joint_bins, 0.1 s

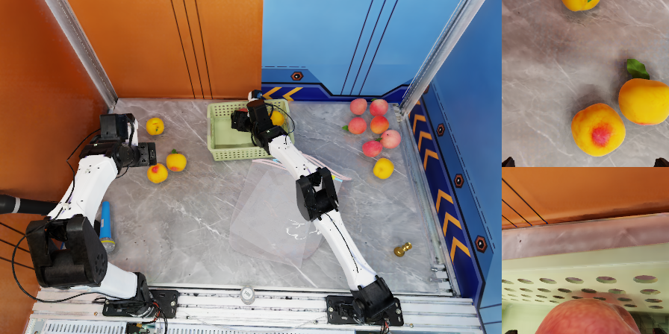R joints 29 171 154 -15 -1 28, 646 52 41, 75 42 -51, 23 -89 -40, 79. L joints 7 89 69 -37 0 -1, 395 350 155, 54 6 -84, 12 -99 0, 82. Camera -99 -11 933, 51 3 -86, 3 -100 -1

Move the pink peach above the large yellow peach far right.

128 127 127 129 128 129 194 128 128 128 128 128 128 226
